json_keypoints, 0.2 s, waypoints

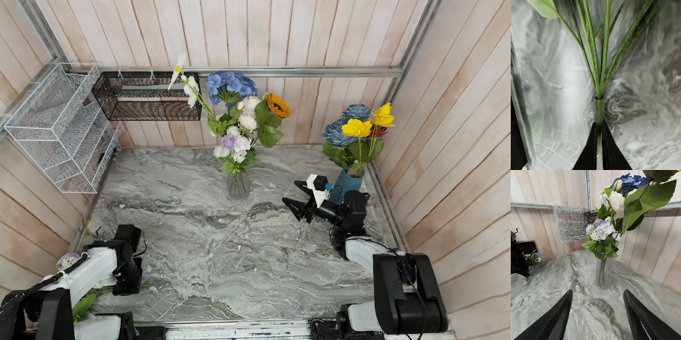R 345 -168 226, 58 82 -1, 82 -58 -2, 71. L 152 327 15, -3 13 -99, 100 9 -2, 6. Camera -117 -42 901, 63 -2 -77, -3 -100 0
{"right": {"points": [275.1, -265.4, 227.5, 307.4, -141.2, 226.7, 381.7, -193.9, 225.0]}, "left": {"points": [155.1, 310.3, 134.2, 164.6, 327.8, 15.1, 138.5, 325.3, 15.5]}}

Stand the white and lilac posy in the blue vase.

{"right": {"points": [275.1, -265.5, 227.4, 308.1, -141.6, 226.6, 381.6, -194.0, 224.8]}, "left": {"points": [165.9, 301.1, 183.3, 173.3, 318.2, 64.3, 153.4, 316.3, 64.5]}}
